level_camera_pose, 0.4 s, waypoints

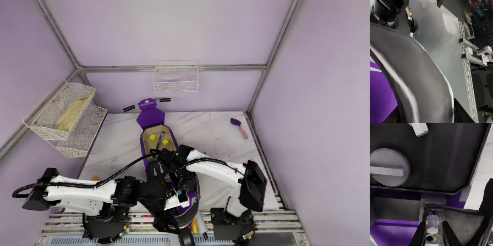R -17 726 258, 1 100 0, 89 -1 46, 22. L -33 679 83, 69 57 -45, -1 -61 -79, 49. Camera 869, -1 76 65, 100 1 0
R496681315501600500589499546022 L492670271569557455499439421049

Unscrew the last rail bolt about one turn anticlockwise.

R495681315500600500588500452018 L492670271569557455499439421032
